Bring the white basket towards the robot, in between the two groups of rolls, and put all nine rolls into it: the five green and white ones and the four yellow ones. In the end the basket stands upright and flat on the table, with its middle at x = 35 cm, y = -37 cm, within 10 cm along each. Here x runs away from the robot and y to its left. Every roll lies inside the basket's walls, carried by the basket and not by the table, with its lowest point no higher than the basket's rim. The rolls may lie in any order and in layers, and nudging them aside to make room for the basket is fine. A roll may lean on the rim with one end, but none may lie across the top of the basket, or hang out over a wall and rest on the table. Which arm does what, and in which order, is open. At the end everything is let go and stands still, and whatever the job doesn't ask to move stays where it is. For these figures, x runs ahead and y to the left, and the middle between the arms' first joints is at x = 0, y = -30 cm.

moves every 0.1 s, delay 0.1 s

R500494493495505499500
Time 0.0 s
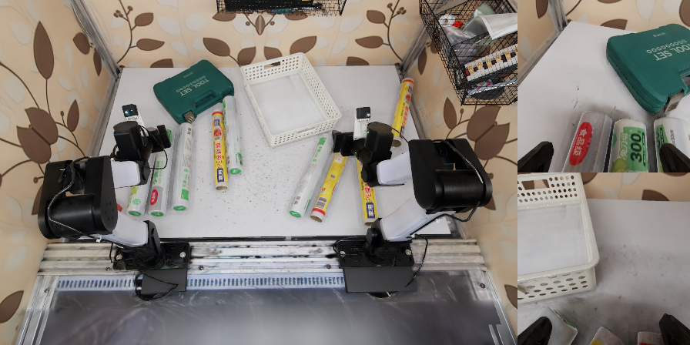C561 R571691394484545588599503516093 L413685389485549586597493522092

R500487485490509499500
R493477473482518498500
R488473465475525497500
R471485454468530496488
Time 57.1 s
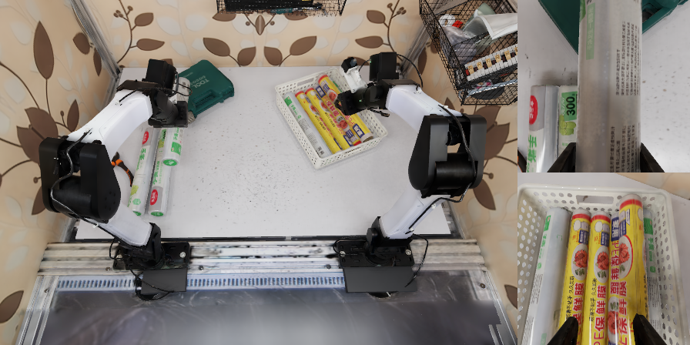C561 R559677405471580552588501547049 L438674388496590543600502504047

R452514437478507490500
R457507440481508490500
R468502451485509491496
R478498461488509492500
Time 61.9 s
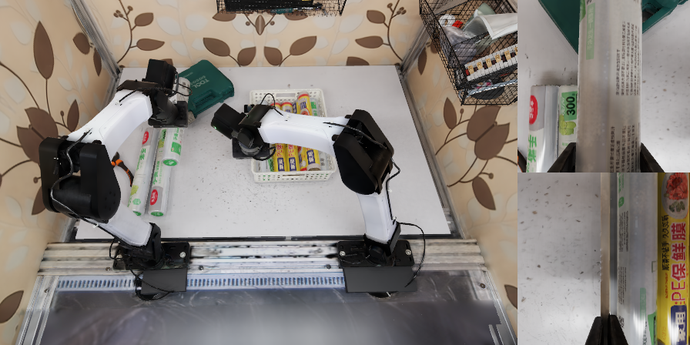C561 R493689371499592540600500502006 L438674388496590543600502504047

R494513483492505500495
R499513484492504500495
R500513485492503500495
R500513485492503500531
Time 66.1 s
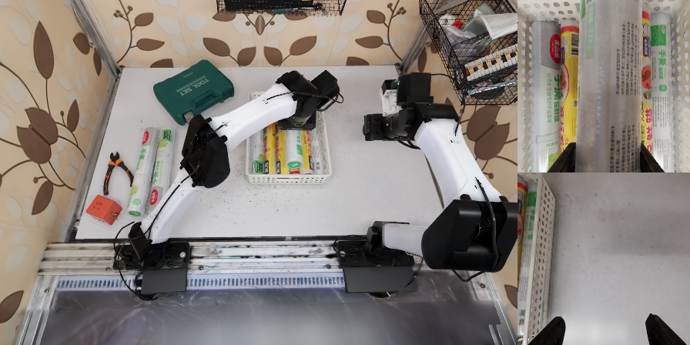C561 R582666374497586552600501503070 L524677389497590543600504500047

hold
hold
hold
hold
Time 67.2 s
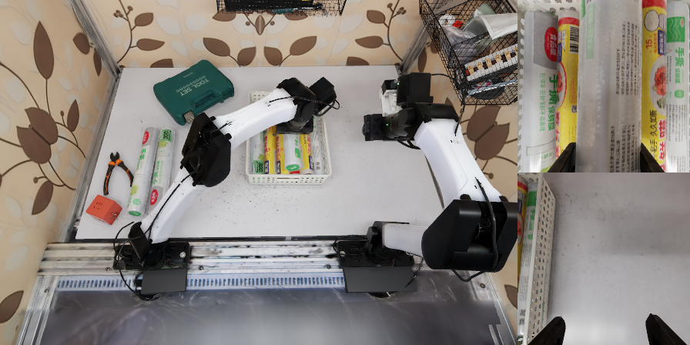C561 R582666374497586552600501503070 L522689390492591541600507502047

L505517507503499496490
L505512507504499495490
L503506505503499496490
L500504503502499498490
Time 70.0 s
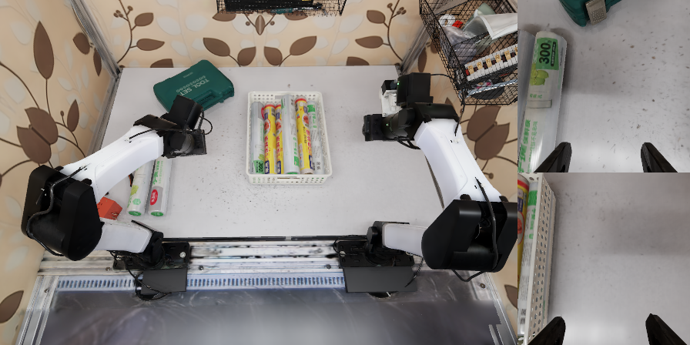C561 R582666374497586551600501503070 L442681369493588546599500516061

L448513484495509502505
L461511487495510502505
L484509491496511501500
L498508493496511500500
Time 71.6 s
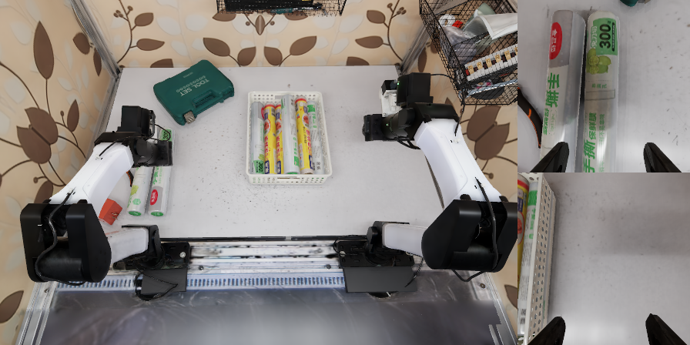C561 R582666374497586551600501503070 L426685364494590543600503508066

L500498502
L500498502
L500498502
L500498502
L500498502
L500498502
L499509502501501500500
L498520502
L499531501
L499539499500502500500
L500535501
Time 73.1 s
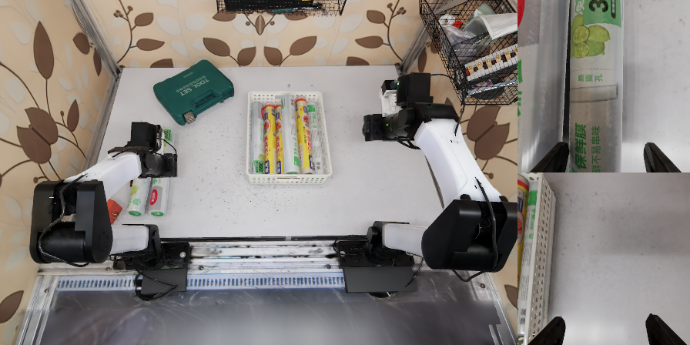C561 R582666374497586551600501503070 L426701363495591542600503506066

L505518502
L504513501
L504508500
L503505499
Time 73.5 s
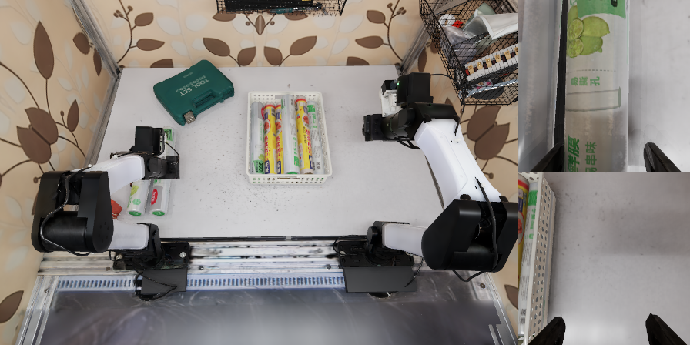C561 R582666374497586551600501503070 L426705364494590543600503506066

L502505498
L502505497
L500505496500500499480
L499505496499500499480
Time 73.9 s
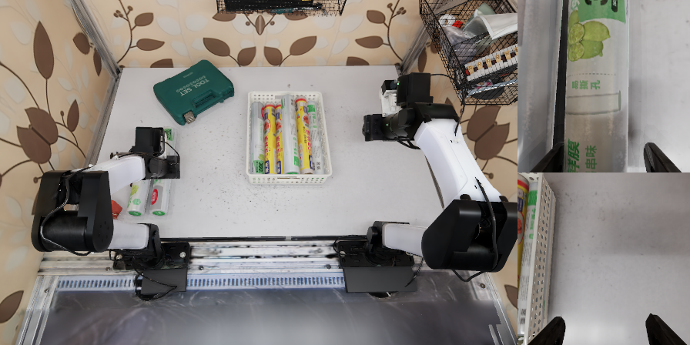C561 R582666374497586551600501503070 L426705365494590544600503507057

L497504497499500499479
L496503498499501499488
L497490497499501499489
L497478495499501500489
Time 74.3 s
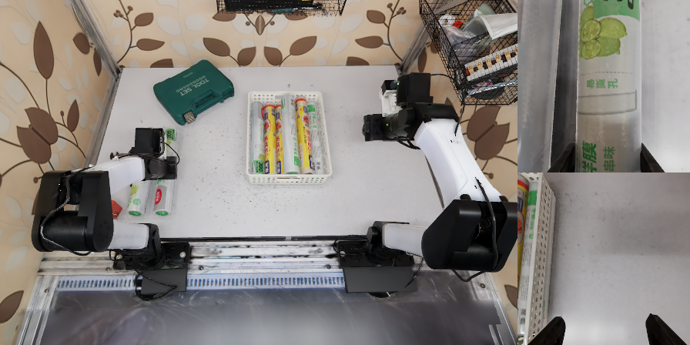C561 R582666374497586551600501503070 L426705364495590544600502507047

L508462498
L519447505
L540440517
L555441520
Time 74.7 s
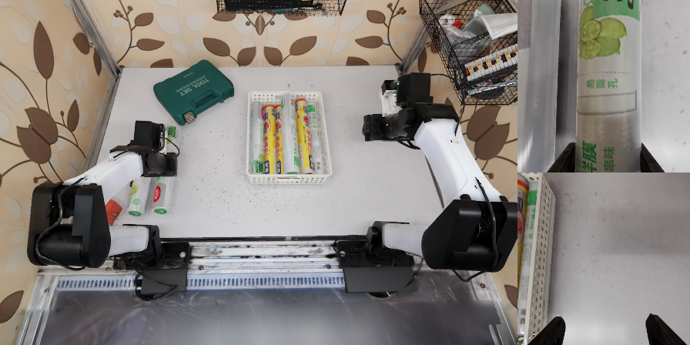C561 R582666374497586551600501503070 L433693365497590543600502502047

L562451519501497500490
L561460519499494501490
L561469520500492502490
L563472523501492502490
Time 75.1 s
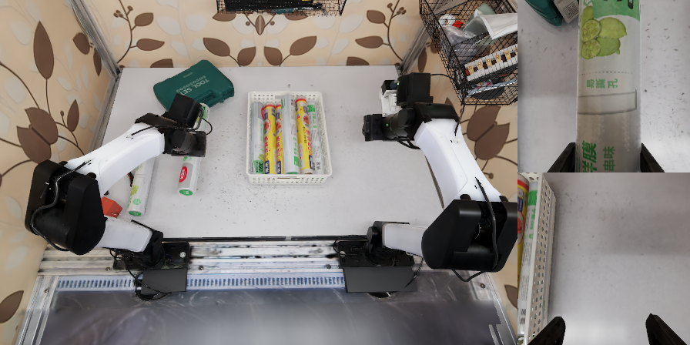C561 R582666374497586551600501503070 L458681372500591542600501497047

L566477525503492501490
L567480527503492501490
L567485528504493501490
L568487528504494501490
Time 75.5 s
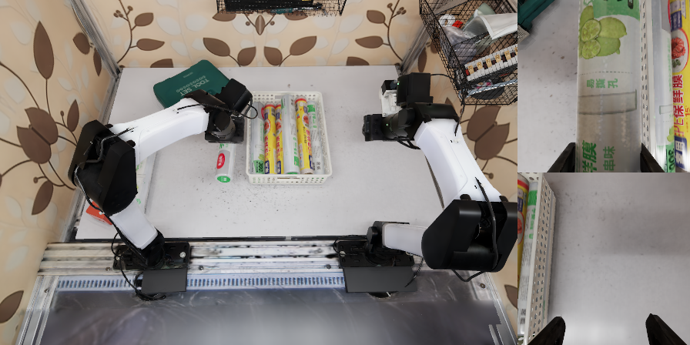C561 R582666374497586551600501503070 L484678380500591541600501497047

L567488528504495502490
L566488527504495502490
L551489522503495502490
L536490516503495503490
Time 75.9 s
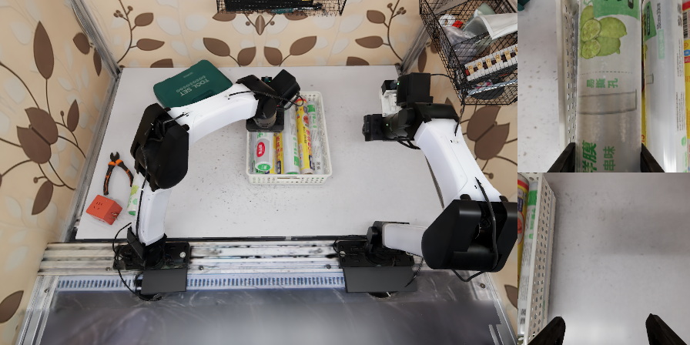C561 R582666374497586551600501503070 L510678390502591542600499498047

L511490509502496504490
L497490506502496505490
L489490503502496504490
L491490505503497503490
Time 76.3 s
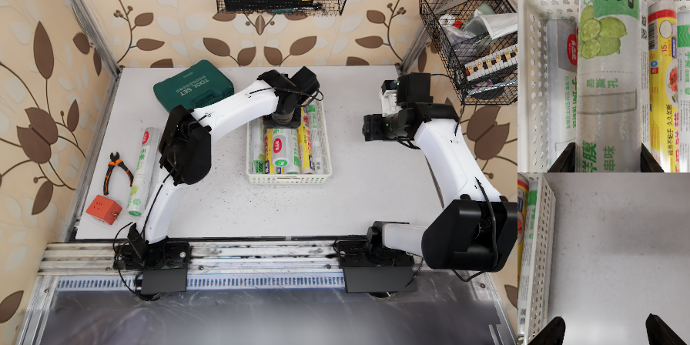C561 R582666374497586551600501503070 L515678390499591540600501499047

L493490506504497502490
L494489507505498502490
L495490507504498502490
L497491505503499501490
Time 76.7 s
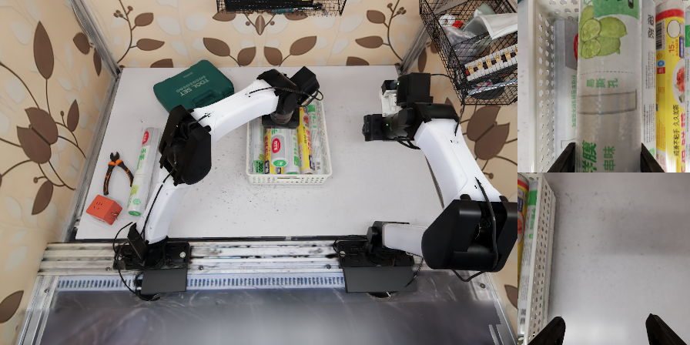C561 R582666374497586551600501503070 L513677391497591542600503501047

L499494503
hold
hold
hold
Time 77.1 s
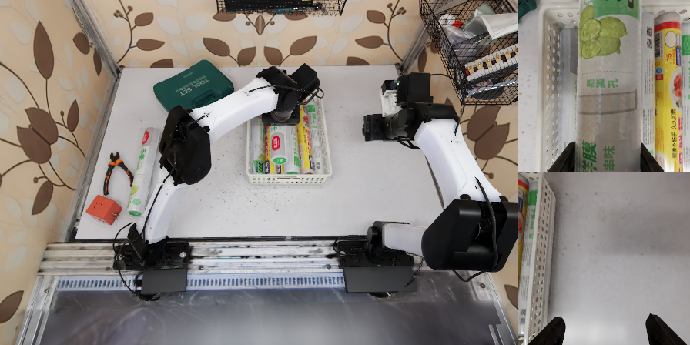C561 R582666374497586551600501503070 L513676392496590544600504501047

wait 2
L496509502
L492517503
L493529502
L494532503
L500521506503500496490
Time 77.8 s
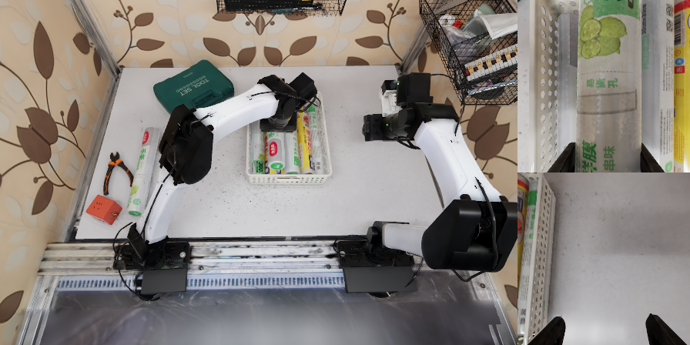C561 R582666374497586551600501503070 L510686390492591540600508501047

L504512507504500494490
L505507507504500494490
L504506506504500495490
L502502505503500496490
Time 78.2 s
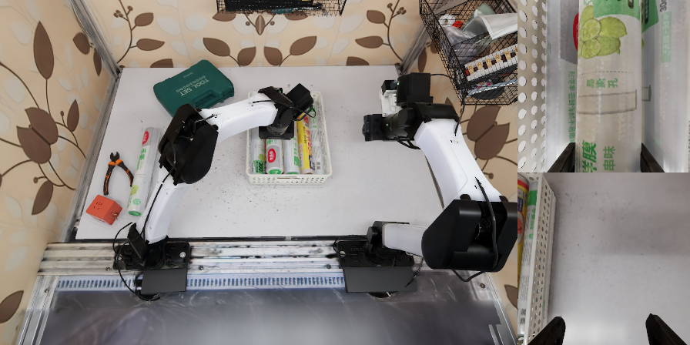C561 R582666374497586551600501503070 L511692391494591542600506501047

L502498504502500497490
L502495504502501497514
L502495504502501497510
L502495503502501497507
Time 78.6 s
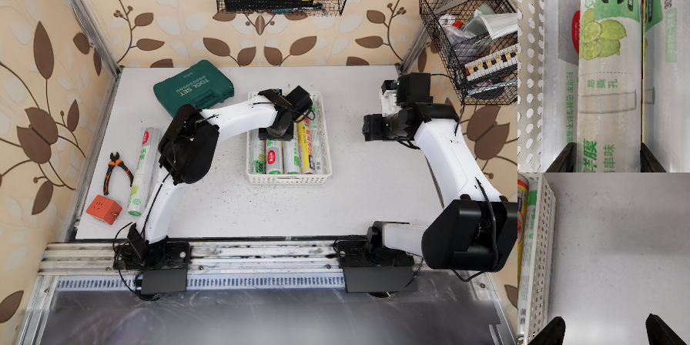C561 R582666374497586551600501503070 L510693392494590543600506502058

L503496501501501497500
L502496501501500497500
L502497500
L501497500
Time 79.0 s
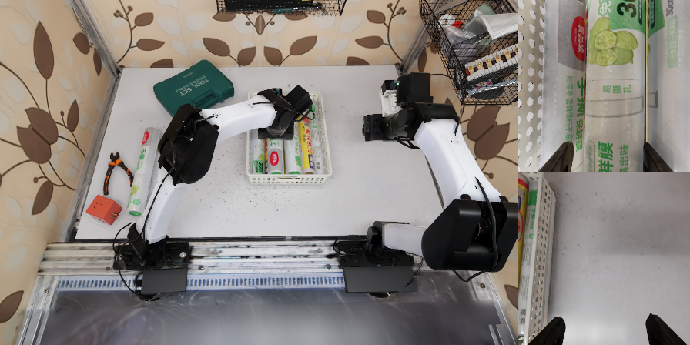C561 R582666374497586551600501503070 L511693392495590544600505502057

L501485495
L500474490
L492456481
L485443474
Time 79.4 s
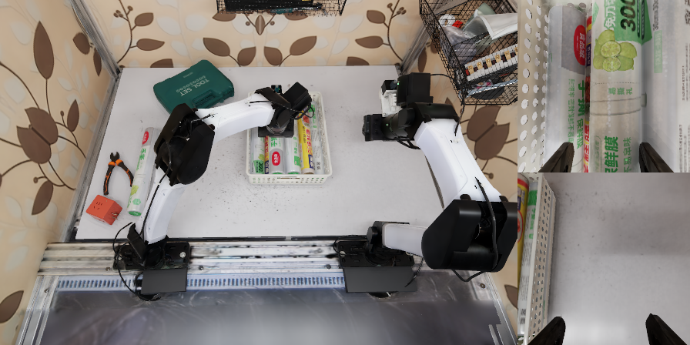C561 R582666374497586551600501503070 L511687392497589546600502502057

L459457472497500502500
L438479472497500503500
L419506472495500505500
L415520480494500506500
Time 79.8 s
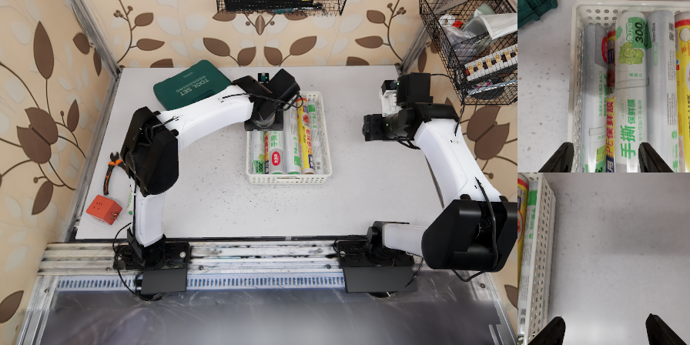C561 R582666374497586551600501503070 L495673383499588547600500503057

L421521487496501504500
L427517488498503502500
L429514487498505501505
L430513487498505500505
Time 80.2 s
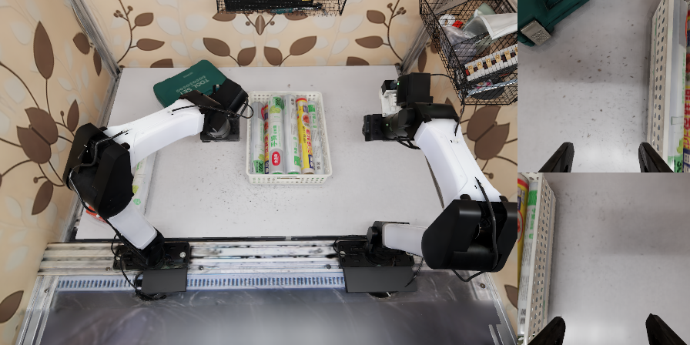C561 R582666374497586551600501503070 L466677378495589545600502507059

L430514487498506501500
L431516486497507501500
L431517485497508501500
L432517485496508501500
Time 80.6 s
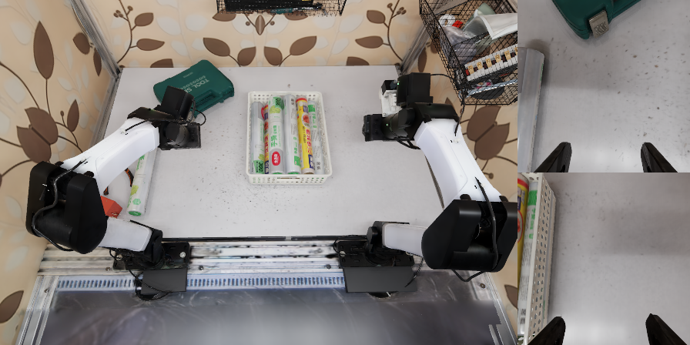C561 R582666374497586551600501503070 L439680374494588546599501510061

L435517485496509501500
L438517485496511500500
L452516487496512499505
L465514490497512499505
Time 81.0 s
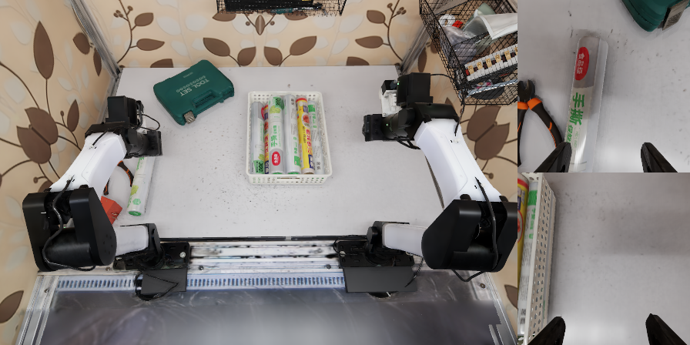C561 R582666374497586551600501503070 L412683368491589545599503514064

L488511495497512498500
L502511497496511497500
L509512497495509496500
L508512497495506496500
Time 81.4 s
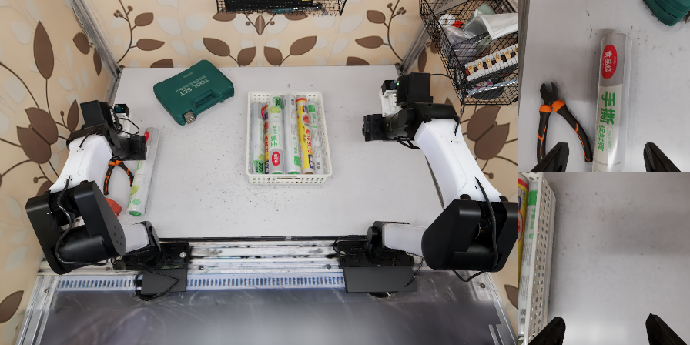C561 R582666374497586551600501503070 L408683368493588547600505506066

L507511497495503496500
L506511496495502496500
L505509496496502497500
L504505497497501498500
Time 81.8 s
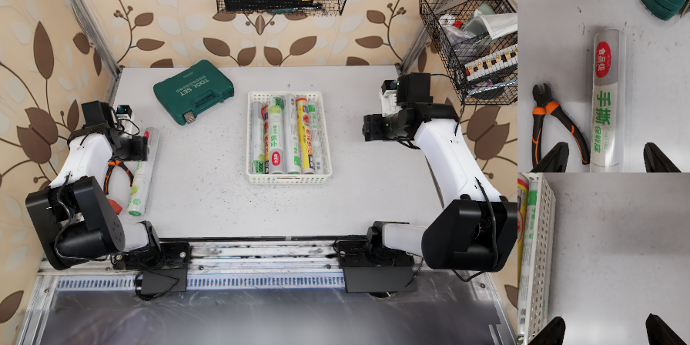C561 R582666374497586551600501503070 L409684368496589545600503503066

L503503497
L502503497
L501501498
hold
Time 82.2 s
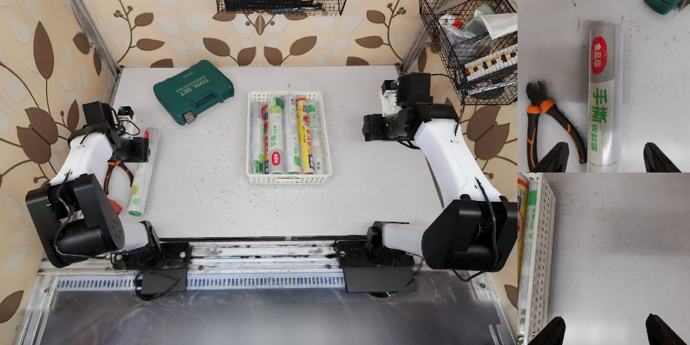C561 R582666374497586551600501503070 L410685367497590543600502503066

hold
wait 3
L498510501
L497520501501501500500
L498533501
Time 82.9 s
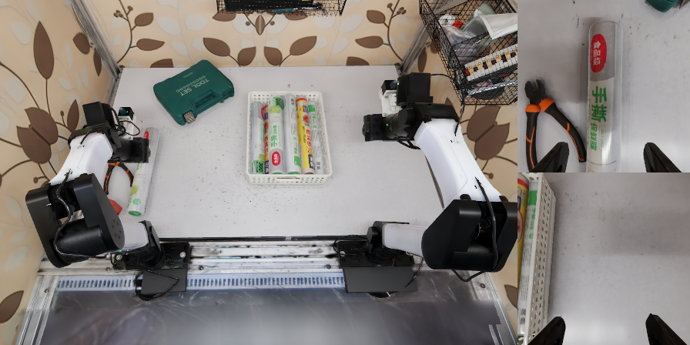C561 R582666374497586551600501503070 L410687367498590543600501503066

L498539501
L497535505503501501500
L496529509505501502500
L495522511507501502500
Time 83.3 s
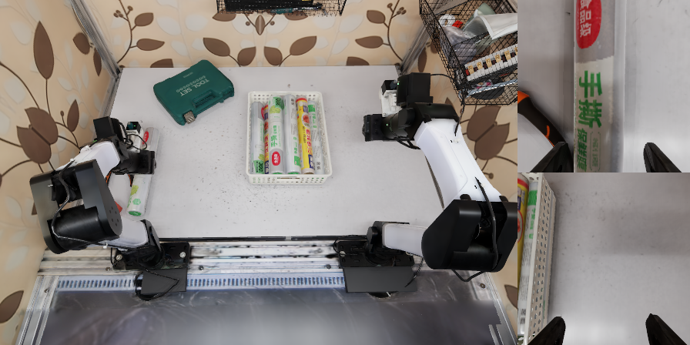C561 R582666374497586551600501503070 L411701364500592538600499502066

L495518511507500502500
L495510510506500502500
L495503509505500502500
L496498507505500502469
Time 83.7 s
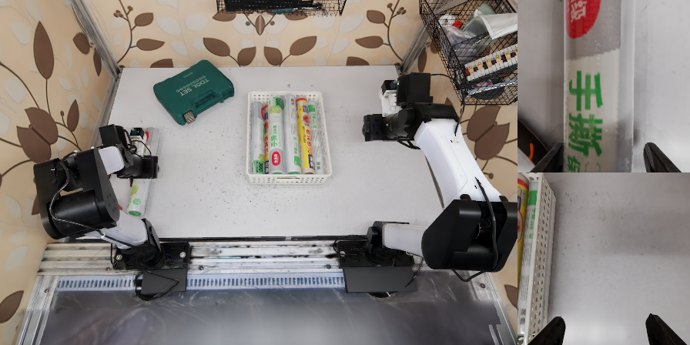C561 R582666374497586551600501503070 L410706366499591541600500502066

L497498504503500502469
L498500502502501501484
L498500502502501501489
L498500502502501501489
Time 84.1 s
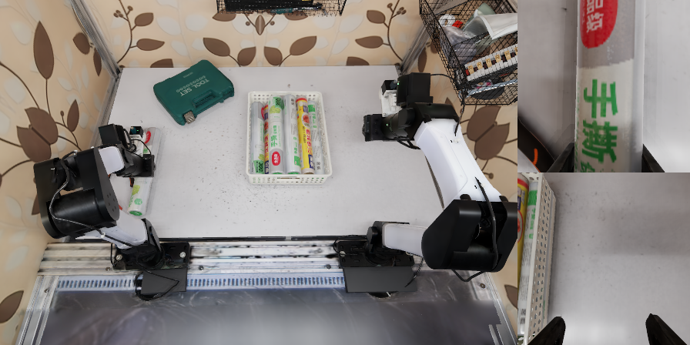C561 R582666374497586551600501503070 L410706366499591542600501502048

L498500502502501501489
L498487501
L499475500
L504455500
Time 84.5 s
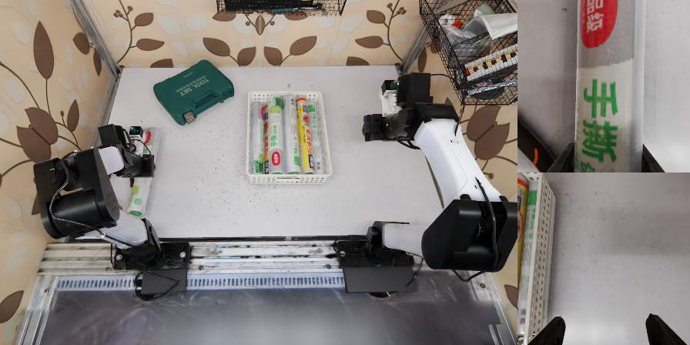C561 R582666374497586551600501503070 L410705365499591542600501501048

L509437504
L523424512
L538421513
L559441511498498499490
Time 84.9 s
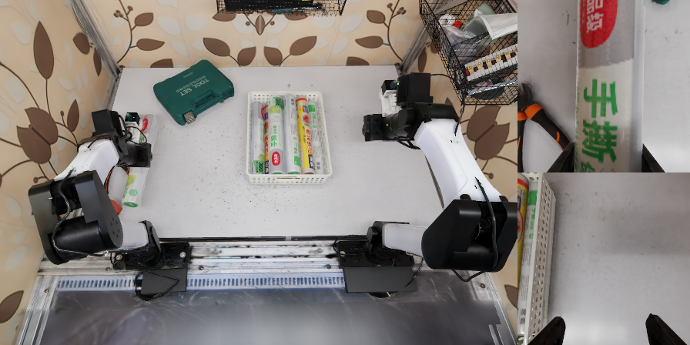C561 R582666374497586551600501503070 L416685370499588547600503497048

L568459509496495499490
L573479510496492499490
L571489514496490500490
L569491521499488501490
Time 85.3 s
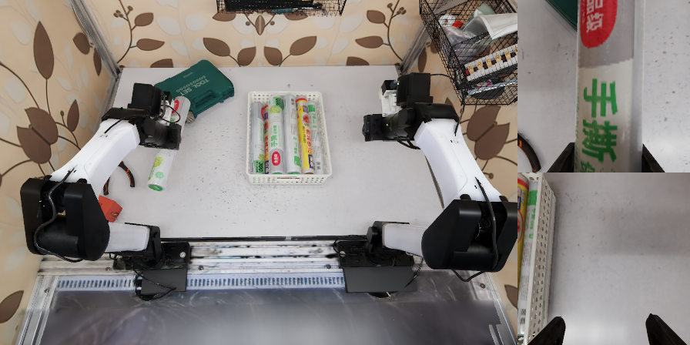C561 R582666374497586551600501503070 L443678374503591542600501490048

L570487526502487501490
L572484529505488500490
L573483529506489500490
L573484528506489500490
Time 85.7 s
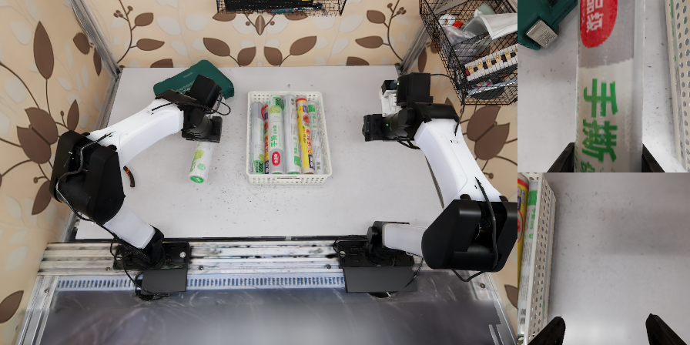C561 R582666374497586551600501503070 L469679382501592540600502492048

L573485527505490500490
L572485526504491501490
L571486524504492501490
L556487518503492502490
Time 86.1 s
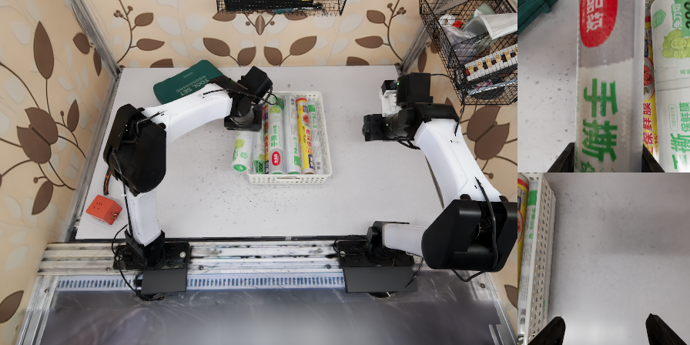C561 R582666374497586551600501503070 L496678392502591542600501495048

L541489512503493503490
L516490505502493504490
L500489502502494504490
L492489500502495504490
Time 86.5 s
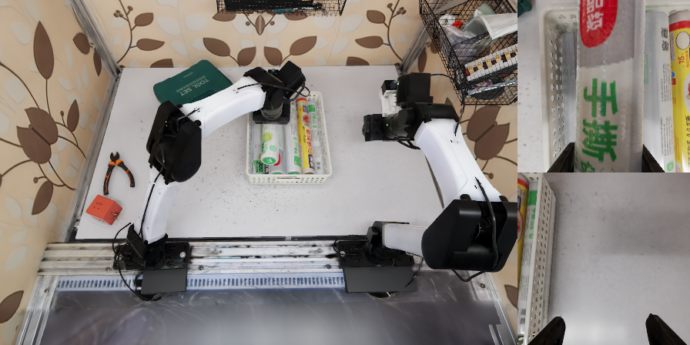C561 R582666374497586551600501503070 L508679395501591541600500497048

L493488501503496503490
L495487502504496502490
L496487503504496502490
L497487503504497501490
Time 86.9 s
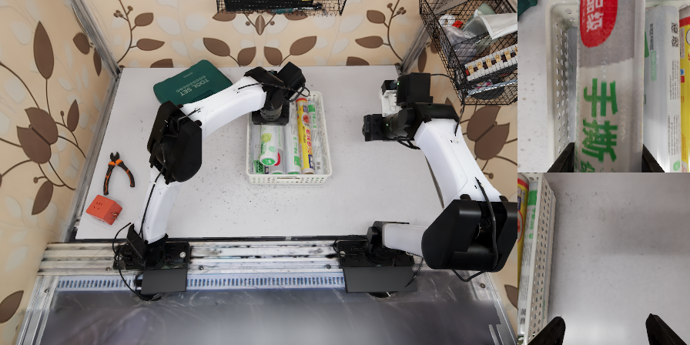C561 R582666374497586551600501503070 L507678394498591541600503500048

L500489502503498501490
L500495500
L501498499
L501501498
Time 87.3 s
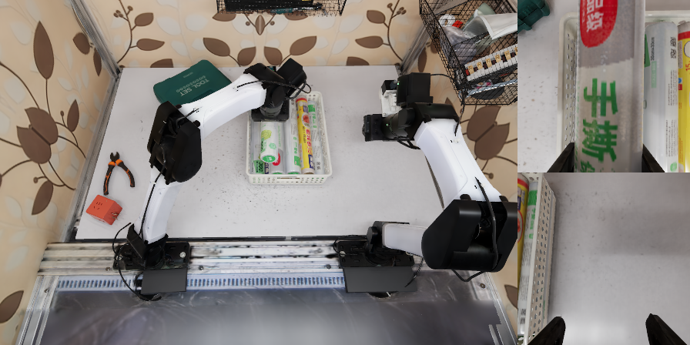C561 R582666374497586551600501503070 L506675395496590544600503502048

L501502499
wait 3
L494506501
L487511501
L483521501
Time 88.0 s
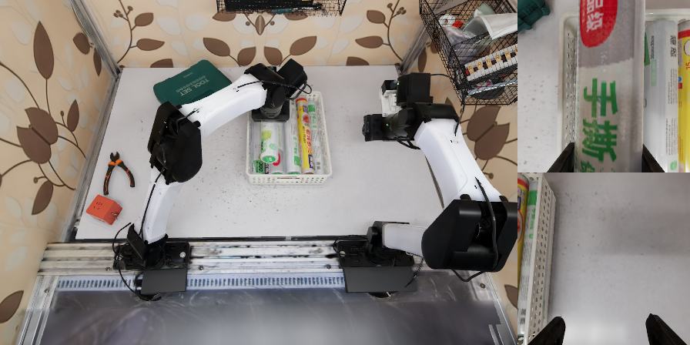C561 R582666374497586551600501503070 L506677395496590543600504502048

L483523500
L489513505503500496490
L496504508504500494490
L501499508505500494490
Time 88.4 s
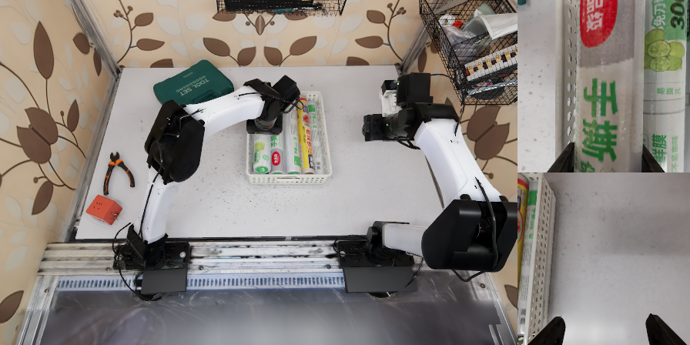C561 R582666374497586551600501503070 L501689393492591540600508502048

L502499507504501494490
L501498505503501495490
L500496503503501496490
L501495502502501496514
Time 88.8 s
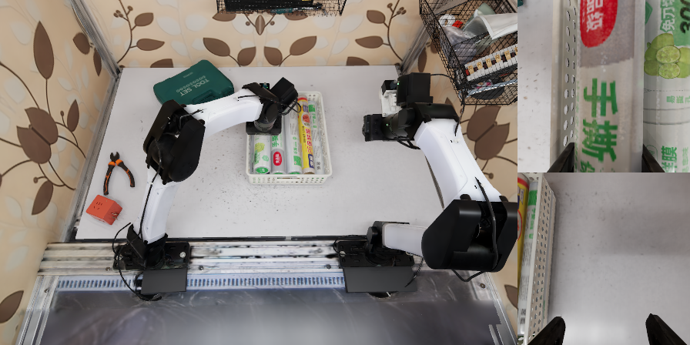C561 R582666374497586551600501503070 L501690394493591542600507503048

L502494502502501496507
L502494502501501495500
L504496501500502495500
L501499497499502497500
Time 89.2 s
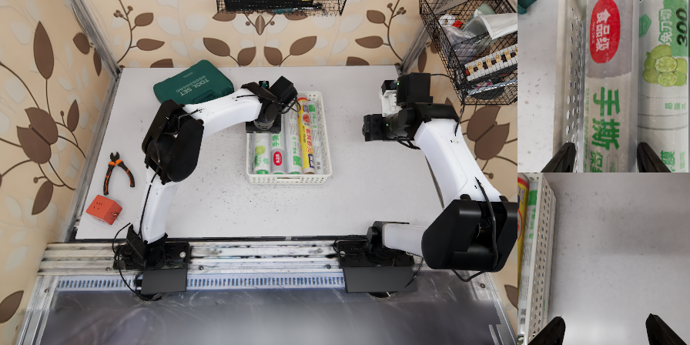C561 R582666374497586551600501503070 L502688396496589545600503503055

L498502495
L496505496
L496492493
L496479490
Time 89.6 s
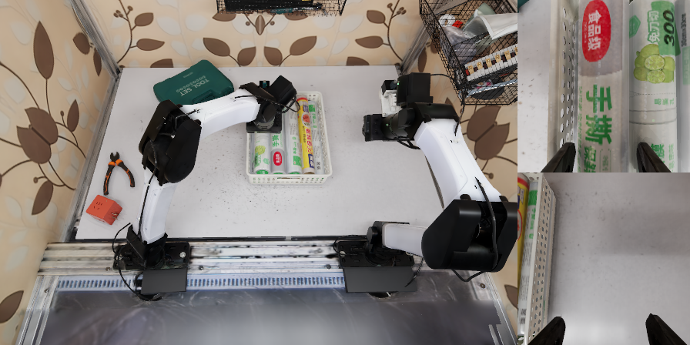C561 R582666374497586551600501503070 L503688395498590544600502501055

L493458483
L493440478
L478436473501499500500
L462444466502498501500
